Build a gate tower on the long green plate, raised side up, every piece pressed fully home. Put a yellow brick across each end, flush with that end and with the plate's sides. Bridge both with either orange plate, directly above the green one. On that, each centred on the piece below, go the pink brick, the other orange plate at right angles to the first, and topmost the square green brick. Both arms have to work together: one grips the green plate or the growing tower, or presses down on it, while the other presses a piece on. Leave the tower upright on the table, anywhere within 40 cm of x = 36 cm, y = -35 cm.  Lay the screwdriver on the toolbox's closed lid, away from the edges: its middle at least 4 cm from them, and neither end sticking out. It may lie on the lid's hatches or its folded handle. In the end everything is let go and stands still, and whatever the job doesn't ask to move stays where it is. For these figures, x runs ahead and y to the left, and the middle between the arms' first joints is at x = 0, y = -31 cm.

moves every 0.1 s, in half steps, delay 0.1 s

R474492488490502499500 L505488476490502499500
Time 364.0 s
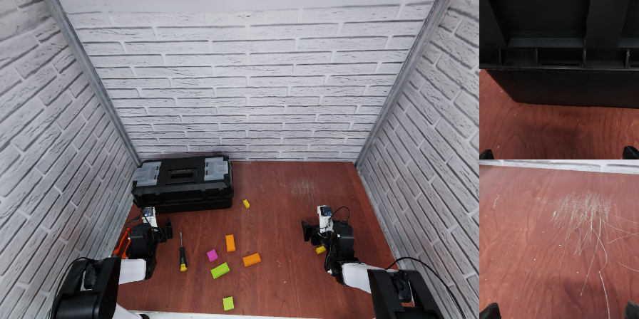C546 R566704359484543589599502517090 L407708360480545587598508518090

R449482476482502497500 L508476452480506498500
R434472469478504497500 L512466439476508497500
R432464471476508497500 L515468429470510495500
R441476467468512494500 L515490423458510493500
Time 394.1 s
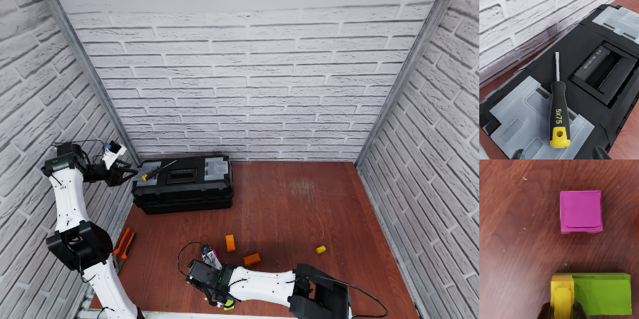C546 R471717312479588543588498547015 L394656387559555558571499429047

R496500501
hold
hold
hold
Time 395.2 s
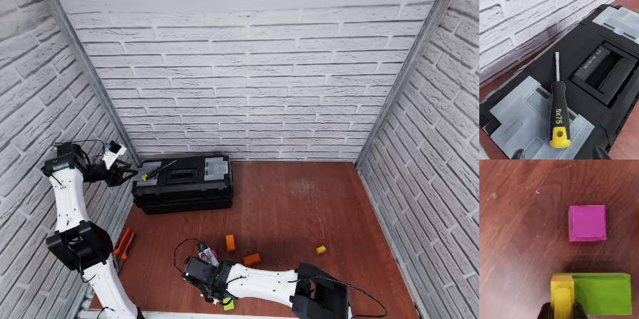C546 R471712312479589541587498549014 L394656387559555558571499429047

R583438502503480503490
R579444503506476508490
R575456502506474508490
R570462505507472511490
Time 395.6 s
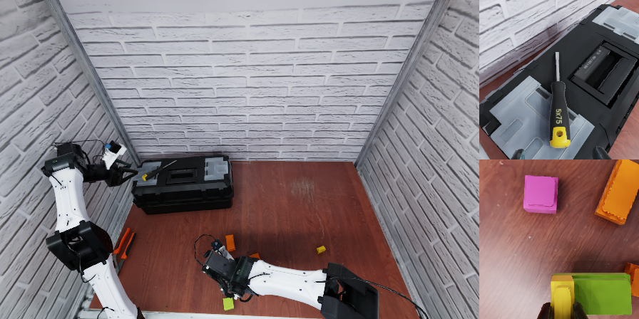C546 R485709312479590537583497555014 L394656387559555558571499429047

R565464505507470512490
R563464505507470512490
R563464505509470513490
R564468503509468513490
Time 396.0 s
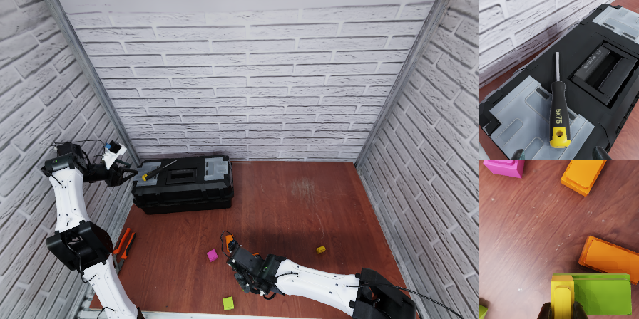C546 R500709312474591533576499565014 L394656387559555558571499429047

R565472501509470511490
R565474501509468511490
R565476501509466511490
R565478501509466511490
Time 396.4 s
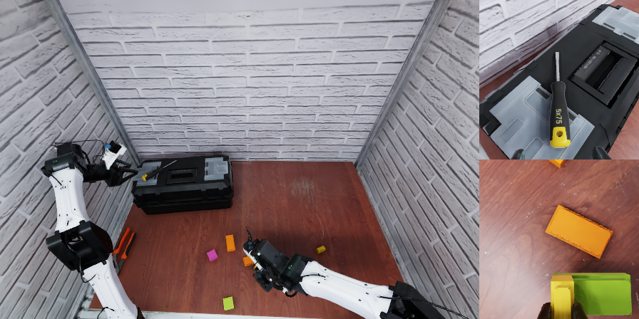C546 R513709313470591530570500572014 L394656387559555558571499429047

R565482499510466509490
R568488496508464509490
R568492489506464506490
R560502487506464506490
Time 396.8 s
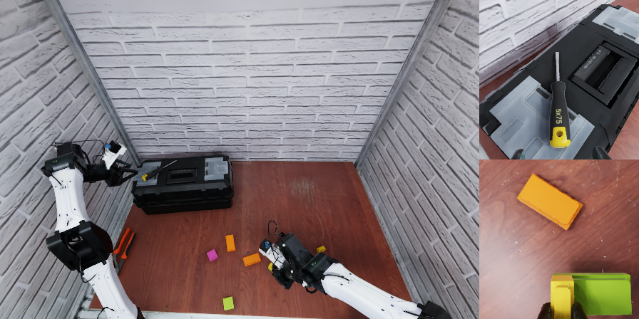C546 R526709314464589527562501578014 L394656387559555558571499429047

R546506485506466506490
R536508484506468506490
R527504487506472506490
R520498489506476506490
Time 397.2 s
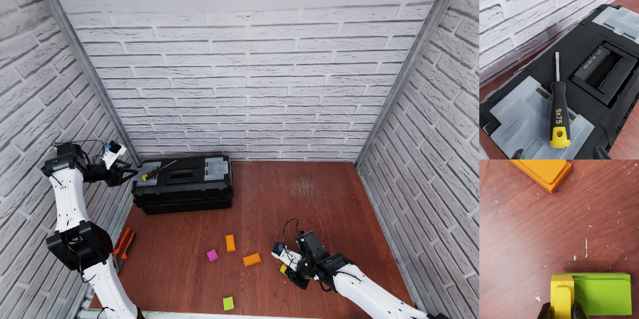C546 R536713313461589522553503585015 L394656387559555558571499429047

R509494492506482506490
R500498492506486506490
R497504491505490506490
R496508493505492506490
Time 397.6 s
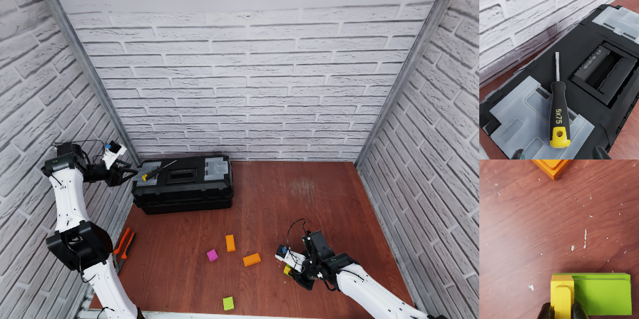C546 R538714312459589519548503588015 L394656387559555558571499429047

R494506498506494506490
R493502502506496506490
R493500504508496507490
R492500506507498504490
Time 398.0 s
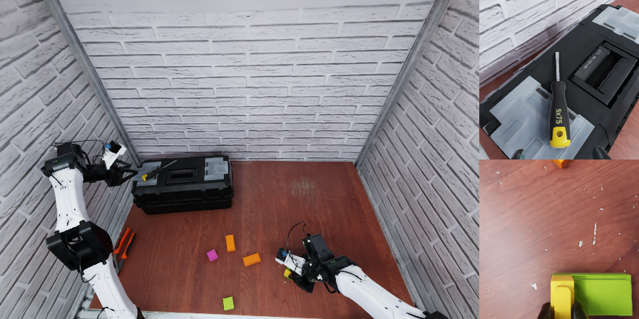C546 R538717312459589519546503589015 L394656387559555558571499429047

R495498503507498504490
R496498499
R499498498
R499498496
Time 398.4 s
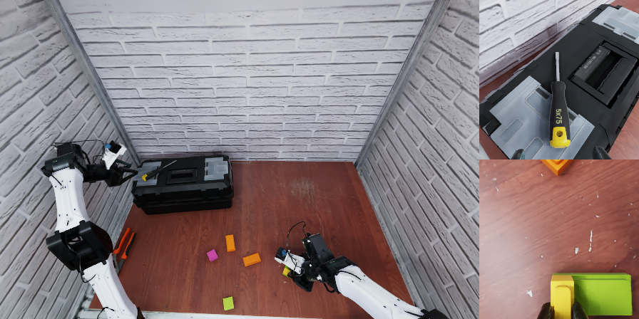C546 R538717313457588521546502589015 L394656387559555558571499429047

R500496494
R500496494
R500496494
R502496494
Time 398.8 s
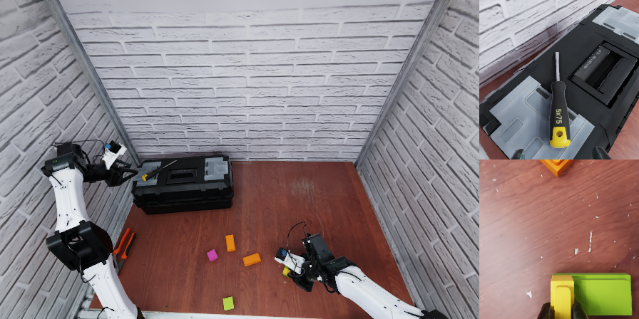C546 R538717313457588521546501589015 L394656387559555558571499429047

R501496496
hold
hold
hold
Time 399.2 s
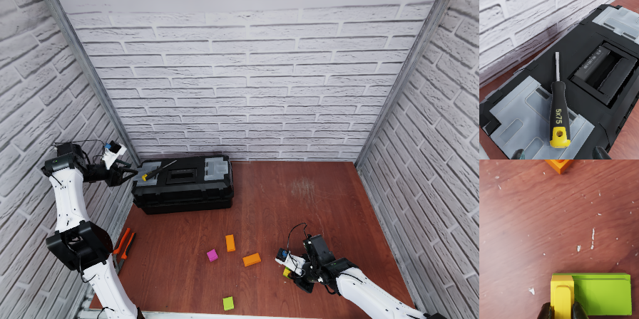C546 R538717312457588521546501589015 L394656387559555558571499429047

hold
R499498504
R497498503
R497498503
R497498503
R499498504
R499498502 L522508482
L544516465501498498500
R498498499 L560518454504494499500
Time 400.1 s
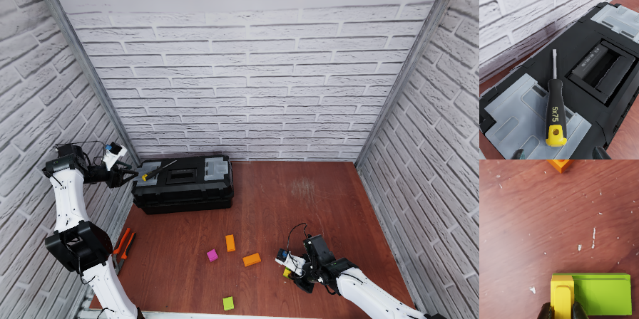C546 R538717312457588521546501589015 L397661383561557555571492430047

R500498500 L539492481515496505500
R500498500500500500514 L536490492521494506500
R500498500500500500514 L533504493517494505500
R500498500500500500512 L549526475510492501500
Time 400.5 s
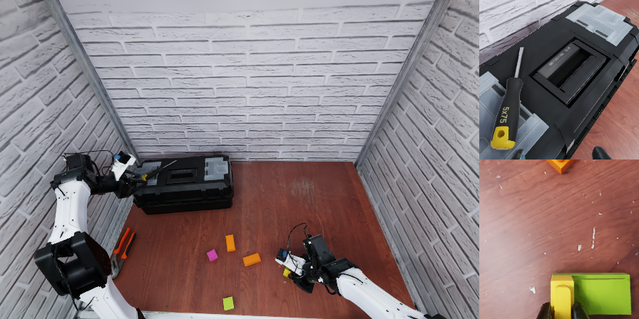C546 R538717312457588521546501589021 L406660376560555558571495430047

L532510491511494504500
L534502492513494504500
L535502490515492505500
L551518472510490501500
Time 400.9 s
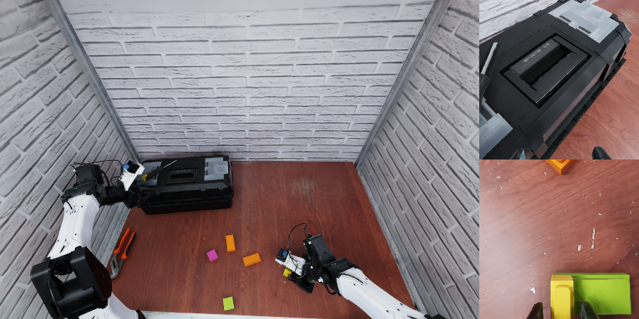C546 R538716312457588521546501589027 L415665369560553560573495432047

L536508486510492503500
R497486503 L534502492512492502500
R494476506 L535506490512490502500
R492464512 L550522473508490500500
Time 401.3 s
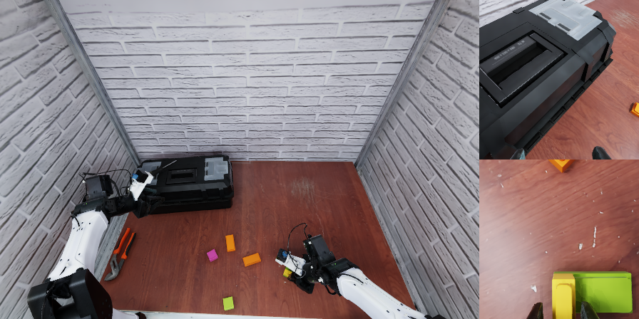C546 R538716312457588521546501589027 L423667363559552562574496433047

R494470513 L536508486510492501500
R496472505 L534502492512492502500
R499474498 L536506490512490502500
R499466498 L549518475508488500500
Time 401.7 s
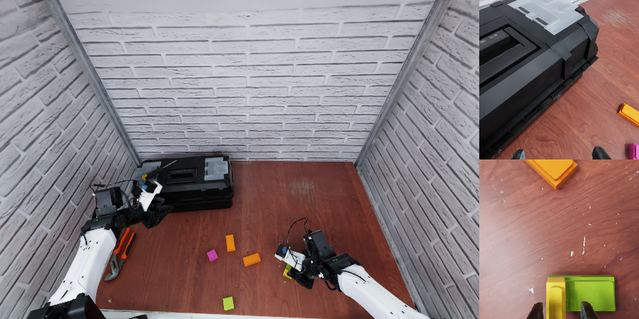C546 R537711314457587522546501589027 L431670356558551563575496434047

R498472499 L535508488508490500500
R509472505495492494500 L531502493512488502506
R520472508493484489500 L537504495513486500506
R529466513491478487500 L553516478511488499500
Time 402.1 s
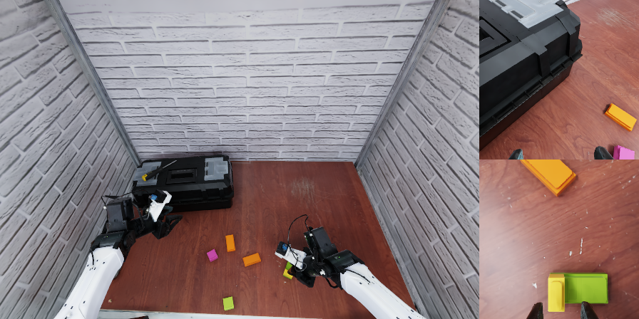C546 R537706314457588521544500590027 L440674349558550565576497435051

R524480505493482489500 L536504492511488499500
R526496497491478489505 L530500499511486499500
R528504496488474486505 L537502497511484499500
R535502509488472484500 L553512483511484499500
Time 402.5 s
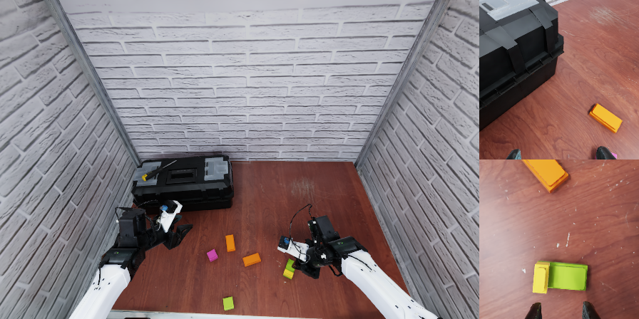C546 R541702317460590516537500593031 L449677343557549566577497436052

R525500508493476489500 L537504495511486499500
R528502504493476488500 L531498501511482497500
R533506502492474485500 L537500503511480497500
R539506510491472483500 L556508488512482495500
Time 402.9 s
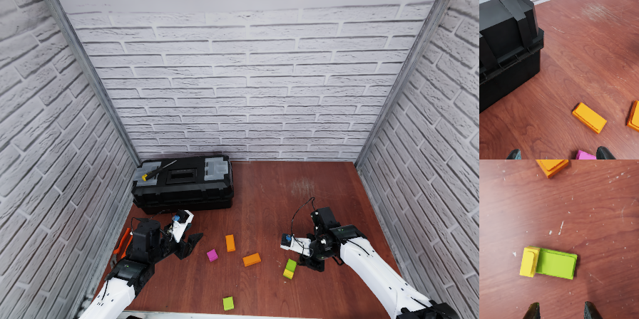C546 R545701320463592510526500597032 L458681336556549567577498436052

R532508506494478486500 L536498498512482495500
R532508504495476484500 L532494506514478494500
R537510503493474481500 L538492507514476494500
R543510511494472479500 L559500493514480494500
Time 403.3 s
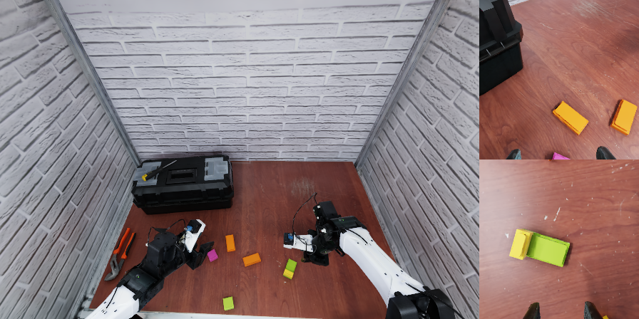C546 R549700323468594506515499599032 L467685331555549567578499437052

R536510507493478483500 L539496503512480493500
R537510503493476483500 L535496509512476493500
R539510503493474481500 L541496508513474491500
R545510510494472479500 L564502495513478491500
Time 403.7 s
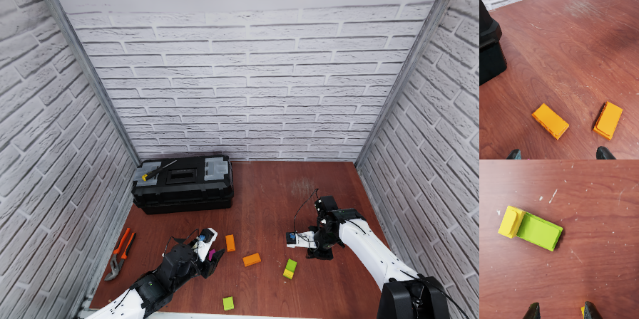C546 R554701326474597502502498600032 L478688325554547569579501438052

R537510503493478483500 L543498505511480491500
R539512503493478483500 L539494508512476489500
R541512504493476481500 L546492506515476486500
R545512510494474479500 L569500492514480488500
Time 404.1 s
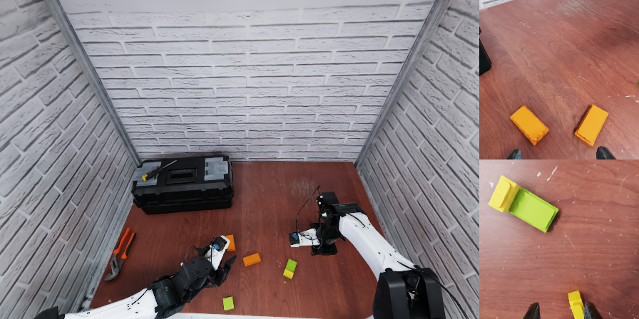C546 R557701328480598501492498600032 L485691322552547571580502440052

R537512503493480483500 L551490503512482487500
R537512503493478483500 L551478509514478483500
R541514502493476481500 L565468507515478479500
R548516508496472480500 L585478497514480481500
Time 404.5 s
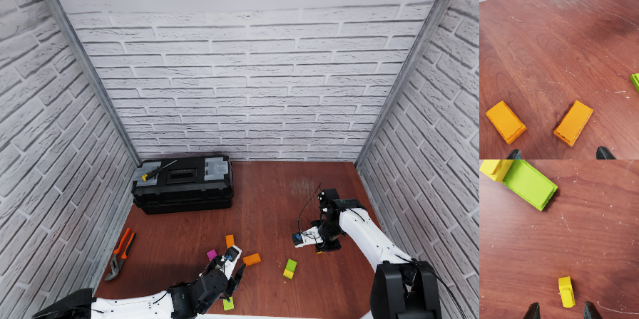C546 R562701331486599500482497598032 L494696317549547573581505442052

R539514503495478482500 L563480500512484483500
R538524505495478482500 L558482503512480483500
R539532510497476482500 L563484498512480483500
R543540515498474480500 L581494489511482485500
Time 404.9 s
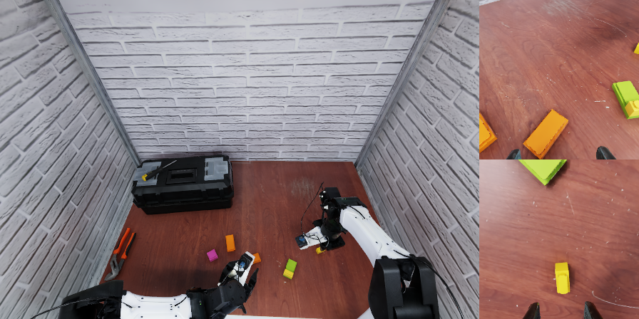C546 R567703333493600500469498595032 L505698313548543576583505445052

R536534511498480485500 L561494493509484486500
R527534502495488488500 L556496496509482486500
R517536493494494492500 L560500495510482486500
R514542488492496493500 L577510486510482486500
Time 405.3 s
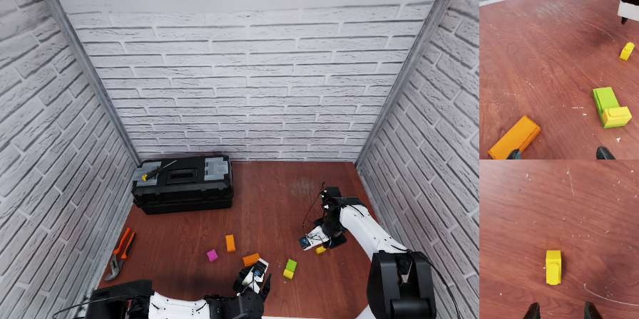C546 R570705336497600503462497593032 L514700310547541578584505446052

R512538487490498493500 L558508488508486488500
R512530487491500495500 L546512493508484488500
R512522489491500495500 L540514498508484488500
R511520485491500495500 L547520498508484488500
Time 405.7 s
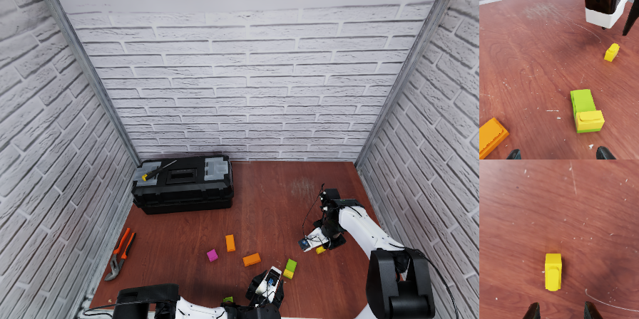C546 R570708336498600503461497592032 L524703306546538580586504449052

R511520485491500495500 L544524493507488490500
R511520485491500495500 L535516496507488490500
R509516486491500495500 L522506503507488490500
R507510490493500496500 L515508507505488491500
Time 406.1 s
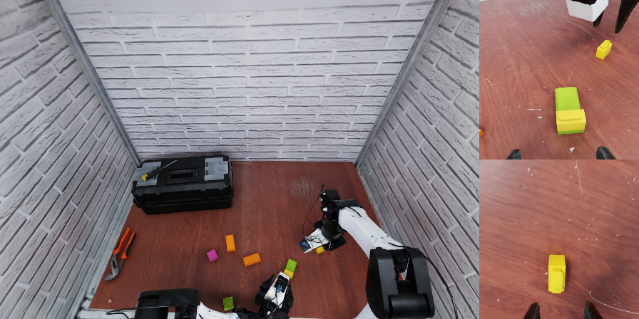C546 R571710335499600500461499592032 L530708304545537581586504450052

R504504493 L508512509505490491500
R502502494 L506518508504490493500
R500500494 L506520508504492493500
R499500496 L504522507506492495500
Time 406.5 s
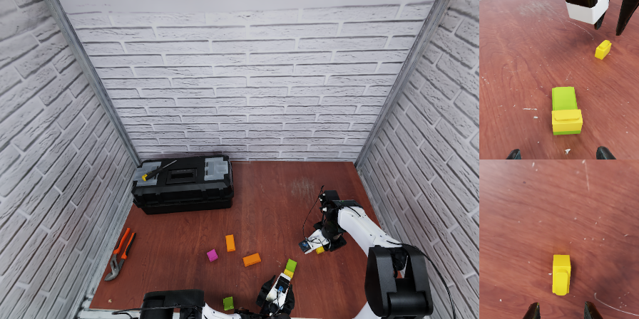C546 R571710335501600500461501592032 L530709304545537581587503451052

R499500496 L504522507506492495500
L502518507506492495500
L502514507506492495500
L502508507506492495500
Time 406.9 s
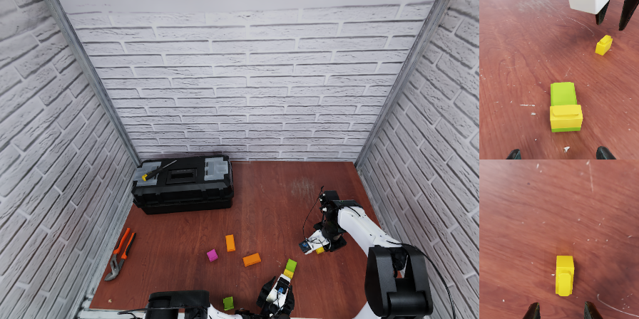C546 R572710334501600498461502592032 L531711304545536581587502451052

L500506506506492495500
L500508506505492497500
L500508506505492497500
L500508506504494499500
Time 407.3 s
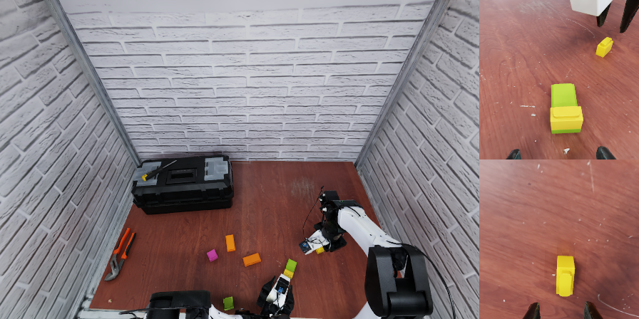C546 R572710334501600498461502592032 L530712304544535583588503452052

L503500503503496497500
L504492501
L504492501
hold
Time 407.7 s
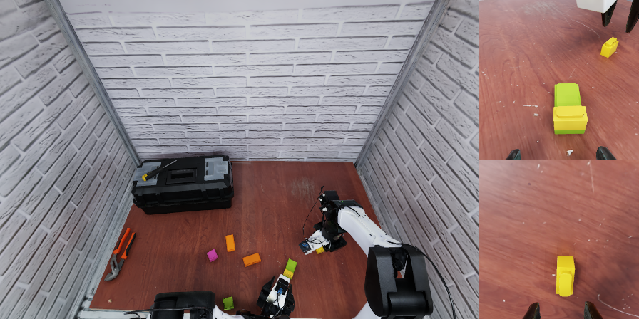C546 R572710334501600498461502592032 L530712305543534584589502454052

hold
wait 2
R499508502502502501500 L511520512
R501514504 L520534523
R501516504500504500500 L522540525
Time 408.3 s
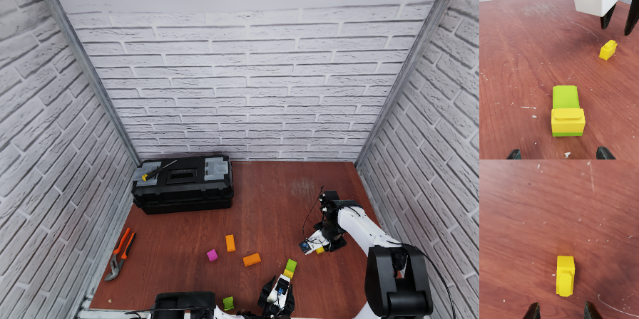C546 R572711334501600498461502592032 L532714305543533584589501454052

R501522509502506501500 L520534529
R503522509502508501500 L521520527498502501500
R503518509504508501500 L521508519
R501520509504506501500 L519506514
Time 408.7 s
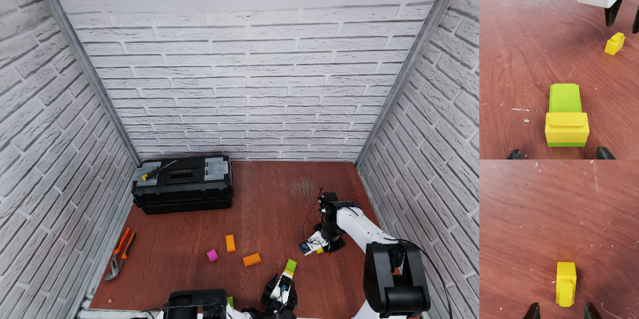C546 R572713334501600497462503592032 L534718309541533585590502456052

R500520506504504501500 L513510512
R500522506 L511514512
R500516506 L507512511
R500516508 L504510507
